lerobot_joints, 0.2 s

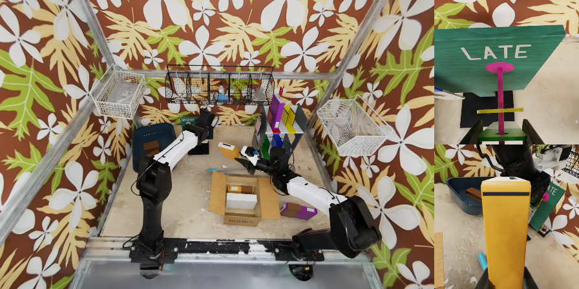R joints 23 80 42 24 -34 -25, 340 -53 219, 50 83 -22, 85 -44 28, 25. L joints -25 116 104 -35 -19 -19, 518 117 192, 72 2 -70, 2 -100 -1, 35. Camera -130 44 880, 63 0 -77, 1 -100 1
{"right_j1.pos": 23.3, "right_j2.pos": 79.8, "right_j3.pos": 41.9, "right_j4.pos": 23.6, "right_j5.pos": -34.2, "right_j6.pos": -25.3, "right_grip.pos": 27, "left_j1.pos": -25.4, "left_j2.pos": 115.6, "left_j3.pos": 104.4, "left_j4.pos": -34.9, "left_j5.pos": -19.0, "left_j6.pos": -19.5, "left_grip.pos": 38}

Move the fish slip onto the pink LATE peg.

{"right_j1.pos": 23.3, "right_j2.pos": 79.8, "right_j3.pos": 41.9, "right_j4.pos": 23.6, "right_j5.pos": -34.2, "right_j6.pos": -25.3, "right_grip.pos": 0, "left_j1.pos": -25.4, "left_j2.pos": 115.7, "left_j3.pos": 104.5, "left_j4.pos": -35.6, "left_j5.pos": -18.9, "left_j6.pos": -19.6, "left_grip.pos": 60}
